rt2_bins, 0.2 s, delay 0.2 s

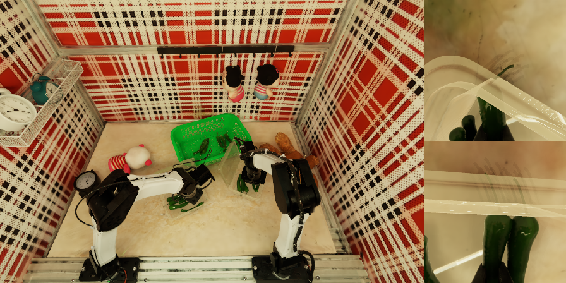R 346 -258 17, 11 -17 -98, -35 -93 12, 12. L 286 37 18, 29 5 -96, -55 -81 -21, 13. Camera -122 -65 877, 64 0 -77, -1 -100 -1

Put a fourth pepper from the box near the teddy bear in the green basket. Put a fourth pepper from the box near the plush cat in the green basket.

0 127 130 154 136 131 124 230 122 130 153 128 132 120 230
